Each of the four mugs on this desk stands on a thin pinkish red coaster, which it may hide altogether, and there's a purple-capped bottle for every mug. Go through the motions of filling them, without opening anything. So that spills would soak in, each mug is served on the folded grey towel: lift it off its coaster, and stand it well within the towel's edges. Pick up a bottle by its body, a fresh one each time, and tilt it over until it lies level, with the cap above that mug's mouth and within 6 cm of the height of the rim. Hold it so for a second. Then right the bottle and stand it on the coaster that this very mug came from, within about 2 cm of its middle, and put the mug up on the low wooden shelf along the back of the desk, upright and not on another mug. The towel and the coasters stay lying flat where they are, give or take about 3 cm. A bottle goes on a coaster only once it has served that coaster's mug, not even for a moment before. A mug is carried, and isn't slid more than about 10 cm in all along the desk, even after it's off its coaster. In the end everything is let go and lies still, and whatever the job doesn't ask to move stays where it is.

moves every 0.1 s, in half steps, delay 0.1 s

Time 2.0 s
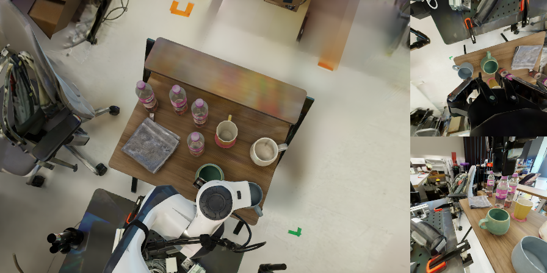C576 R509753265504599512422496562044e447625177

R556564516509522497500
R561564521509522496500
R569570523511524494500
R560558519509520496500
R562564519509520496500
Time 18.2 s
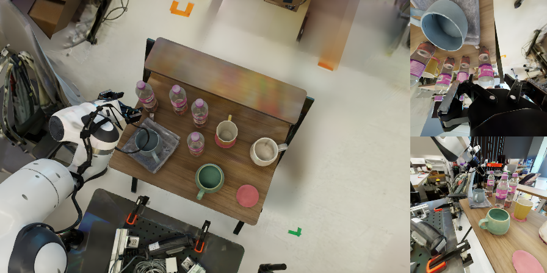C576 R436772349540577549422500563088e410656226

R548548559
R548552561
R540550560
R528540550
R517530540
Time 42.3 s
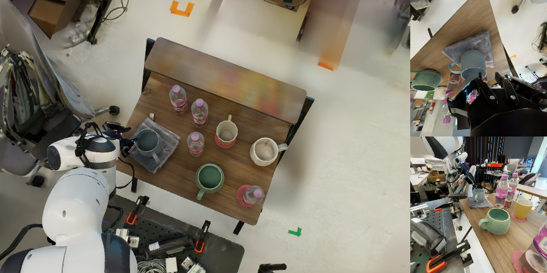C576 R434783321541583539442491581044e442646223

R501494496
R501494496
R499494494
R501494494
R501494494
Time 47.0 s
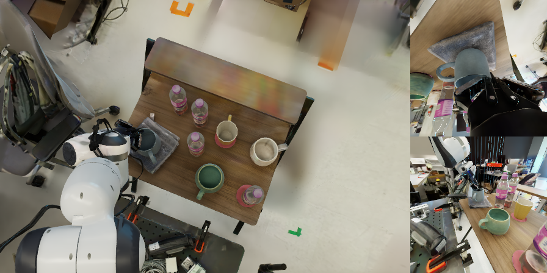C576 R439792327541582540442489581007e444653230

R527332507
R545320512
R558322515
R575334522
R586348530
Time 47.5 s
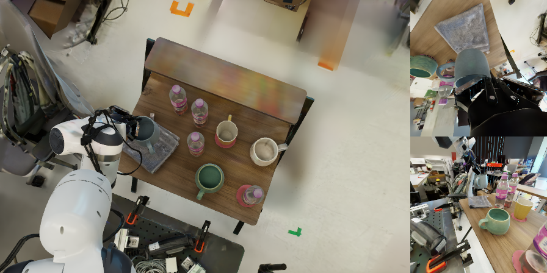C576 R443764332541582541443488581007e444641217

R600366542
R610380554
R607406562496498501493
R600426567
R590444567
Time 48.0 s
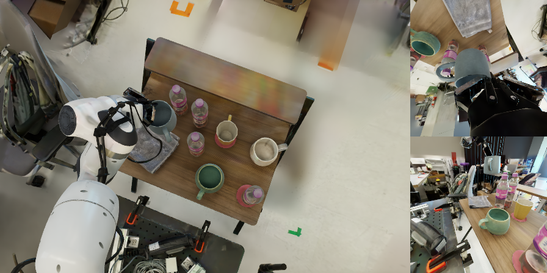C576 R459744337542582539443490582007e446635209

R569460559
R570472563
R577478567
R589478573
R581480567
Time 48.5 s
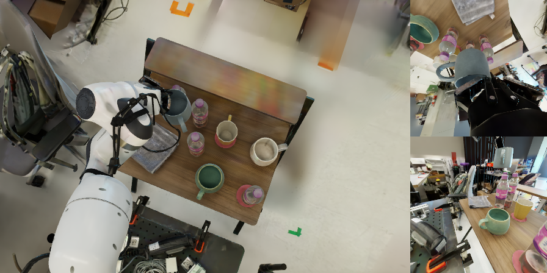C576 R473736344542582539444490582007e450637210

R587484569
R589490569
R597492572
R586494566
R592498567
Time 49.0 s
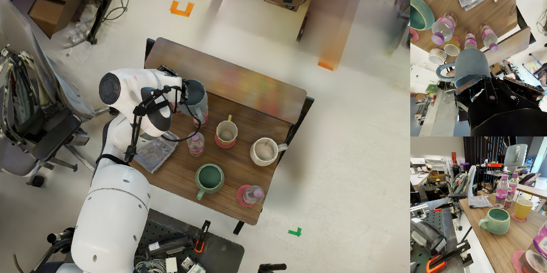C576 R485734350542582538444491582007e455640214

R593502570
R603506571
R590506565
R594512566
R596518566
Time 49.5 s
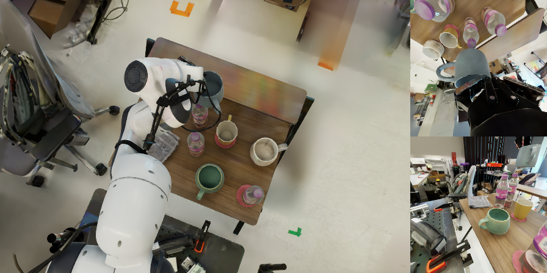C576 R500735358542582538444491582007e461648221

R602522567
R591520561
R593528559
R593534559
R599540562
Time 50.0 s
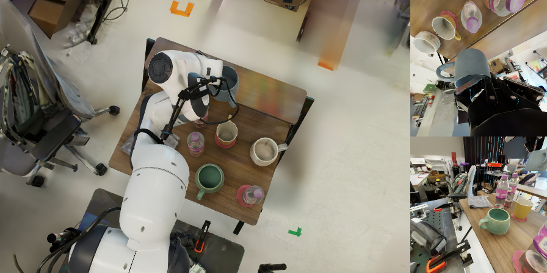C576 R512740365542583538444491582007e466657227

R588536554
R586546552
R585556550
R585562550
R575568544502494498493
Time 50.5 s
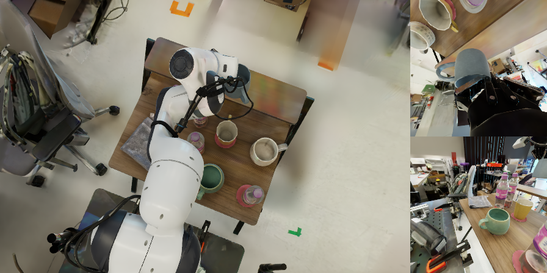C576 R523748370541583537444491582007e471668233

R566566538502494498493
R555558532502494498493
R547542531504496499493
R540530527504496499493
R534522524507496497493
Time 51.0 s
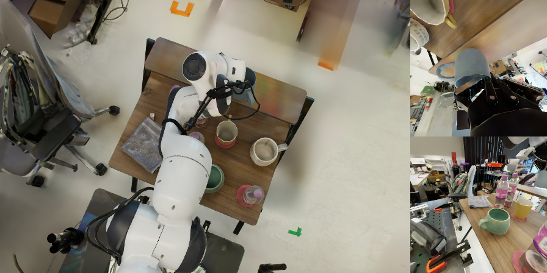C576 R529760373541584536444492582007e474680238

R531520522505494497493
R527518519505494497493
R527516519505494497493
R527510519505494497493
R527510519505494497493
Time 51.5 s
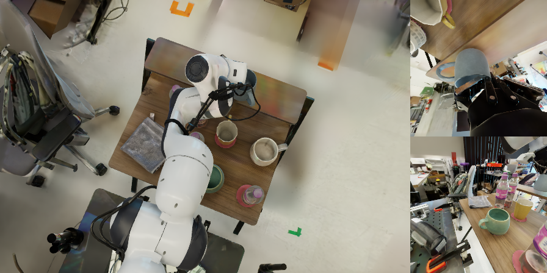C576 R530765374540584536444491582007e474684239

R527512517505494497493
R525510517505494497493
R525506517505494497493
R525502517505494495493
R525498517505496495493
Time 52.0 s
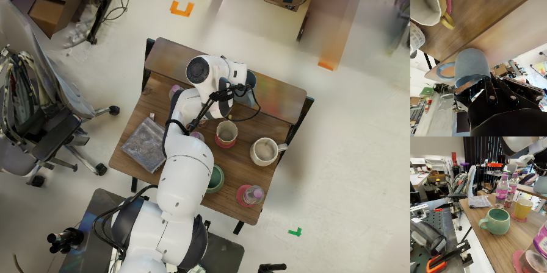C576 R530767374540584536444491582007e474686239

R525496517505496495493
R525496517505496497493
R522498514505496497493
R516498511
R509498508
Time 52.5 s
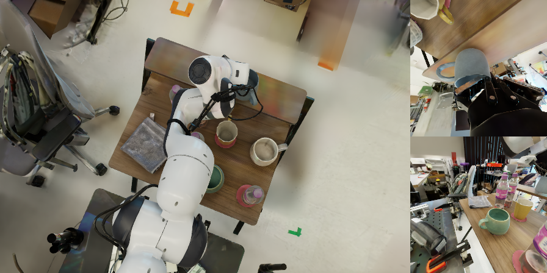C576 R533767375541583538442491581007e474687240

R501498504
hold
hold
hold
R501500496
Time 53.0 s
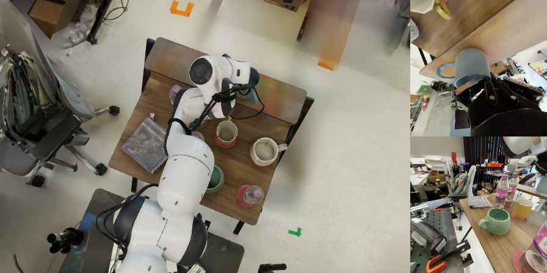C576 R533767377541582540442490581007e474689240

R503500494
R501500494
R501500496
R499500496
R499500496
R499500496
R499500496
R499500496
R499500496
R499500496
R499500496
R499500496
R499508496
R499516496
R499516496500500502537
R500512498500500500537
R502506500502500500535
R502504500502500500525
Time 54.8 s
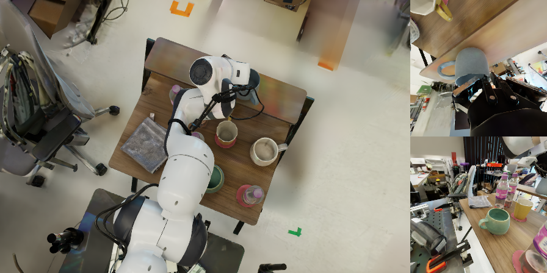C576 R533768376541583539442491581023e474689240

R497490495500500500516
R494476491500500500507
R481460480
R471450468
R470452452497504504500
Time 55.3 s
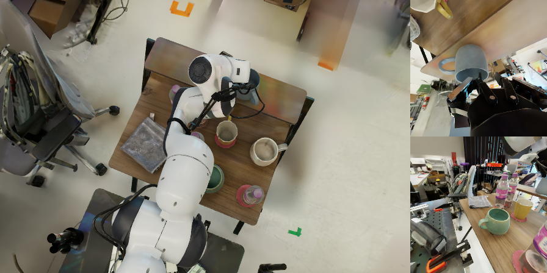C576 R532763376541582540441491580044e474686239

R473456436497508508500
R487474412496518513500
R499488394493524517500
R503500391491526517500
R508512388491526517500
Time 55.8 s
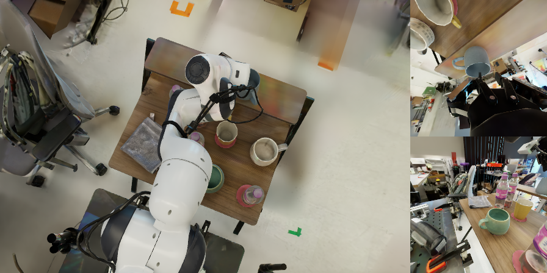C576 R531754367540584536447489584044e473671234

R510518388491526519500
R512524388491526519500
R508522412493522515500
R509526418494520513500
R511534419494522513500
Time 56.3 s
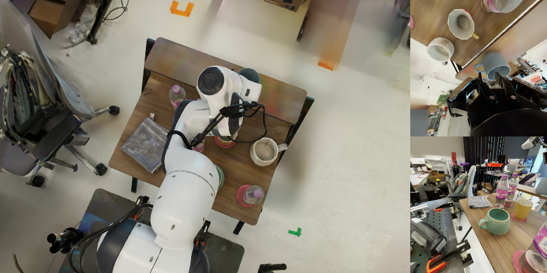C576 R536756351537589527459490591044e475662227

R516542413493524515500
R512534431496520511500
R516540434496520511500
R520546436496520511500
R522554433496522513500
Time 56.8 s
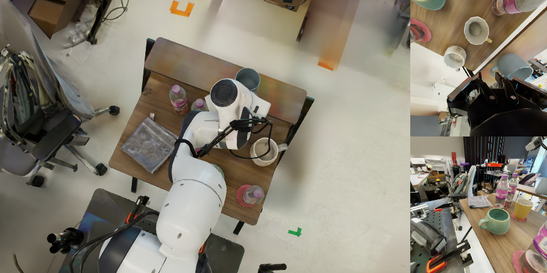C576 R541762337533593518472491595044e477659223

R517546448496518511500
R521554453498518512500
R522560457498518512500
R521566461498518512500
R519564471498516510500
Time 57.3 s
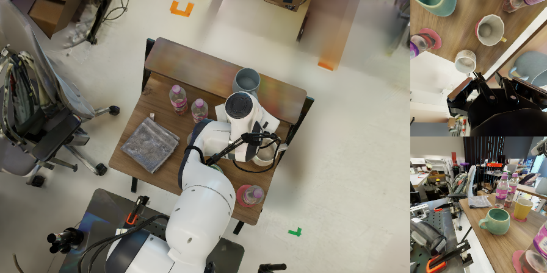C576 R547770325529595512482493598044e480659221

R516560480499512506500
R512554490499508504500
R509548496501506504500
R508542501504506503500
R509538506504506503500
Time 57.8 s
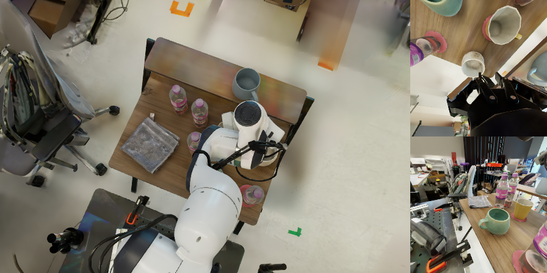C576 R550778319526596508488495599044e483661221

R509534508506504503500
R506534511506504501500
R508532514506502501500
R508534514506502501500
R505530515506502501500
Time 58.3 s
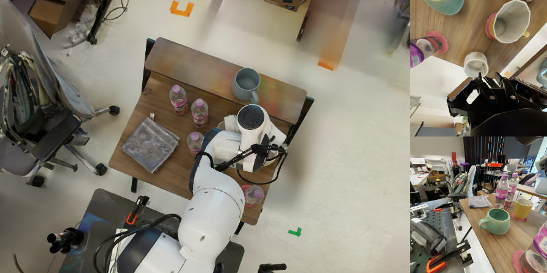C576 R552781316525597507489496599044e484663221

R503526517506502501500
R503520519506500501500
R500518520506500499500
R500516520506500499500
R501516518
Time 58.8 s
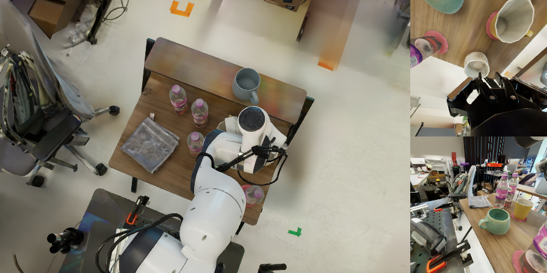C576 R552783316525596507489495599044e484663221

R501512514
R502506511
R504500509
R503496507
R501496504
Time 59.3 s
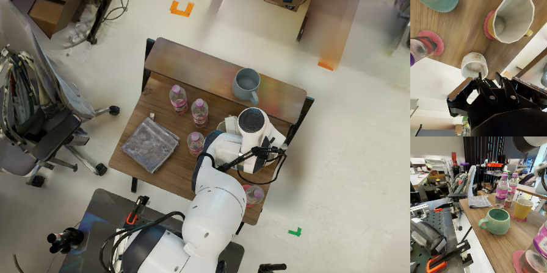C576 R553785318525596509490493599044e485665222

hold
hold
R496502497
R499502496
R499500496
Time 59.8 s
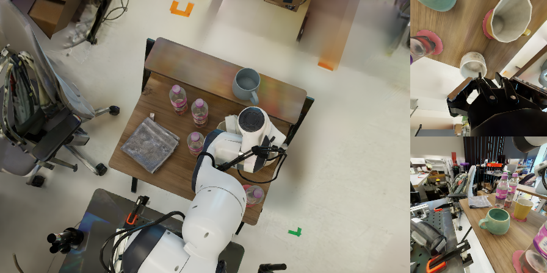C576 R553785319525596510490493599044e485665222

hold
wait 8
R506520501
R509538504
R513546504
R517552507
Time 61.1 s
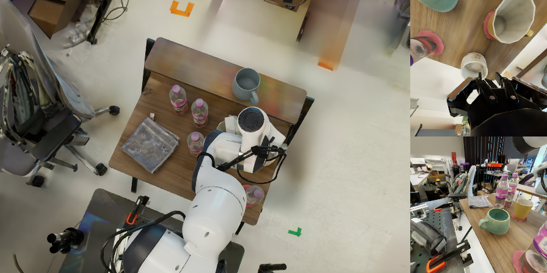C576 R552787318525596508490494599044e485666223

R523550510
R522544512
R522538514
R521532516
R520524516
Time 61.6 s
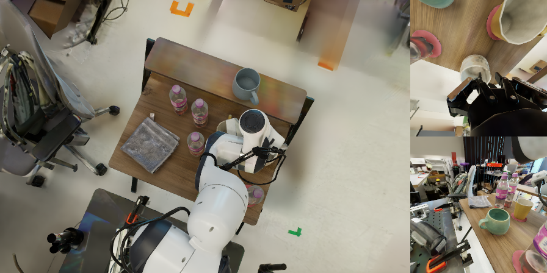C576 R553794317524597507490496599044e487671224

R518522515505498497500
R518522513505498497500
R518524513505498497500
R518522513505498497500
R516518513505498497500
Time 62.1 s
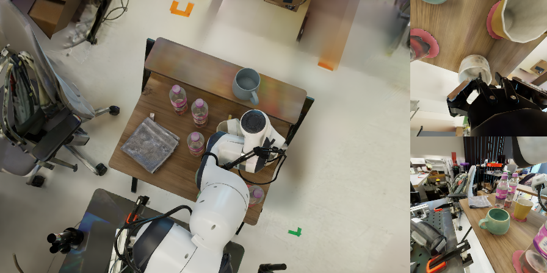C576 R554797318524597506491496599044e488674225

R514514513505498497500
R512510512505498497500
R512508512505498497500
R510508510
R507506505
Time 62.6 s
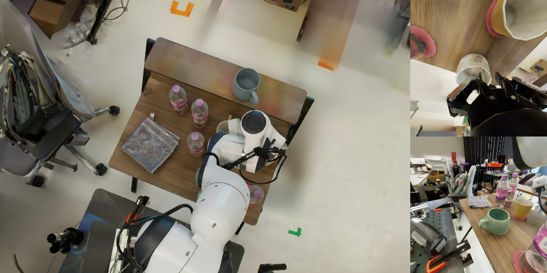C576 R556798319525597508491494599044e488676226

R504504503
hold
hold
hold
hold
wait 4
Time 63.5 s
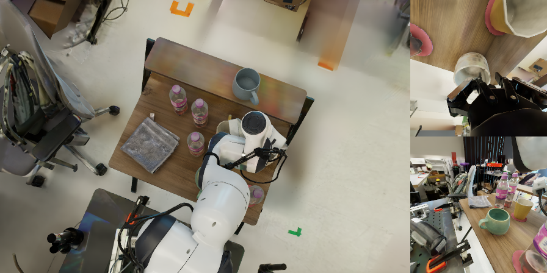C576 R557799320525596509490494599044e488677227

hold
hold
hold
hold
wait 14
R498500498500500500460
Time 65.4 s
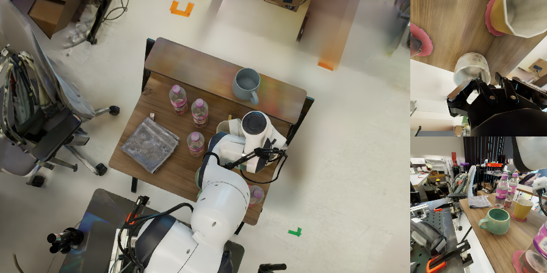C576 R557799320525596509490493599044e488677227

R498500498500500500460
R498500498500500500460
R498498498500500500469
R498498498500500500479
R498498500500500500489
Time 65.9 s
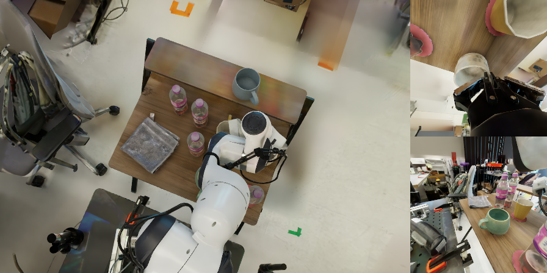C576 R556799320525596509490494599010e488676226

R500500498500500500492
R500500498500500500492
R500500498500500500492
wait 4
R500488500
R500476500
R495448495
R489422492
R464394473
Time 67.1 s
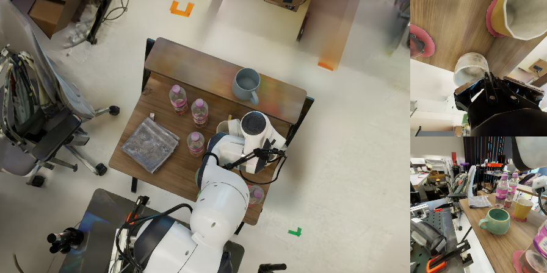C576 R556798319525596509490494599008e488675226

R439376456
R407374439
R384376430
R406410447
R411426453
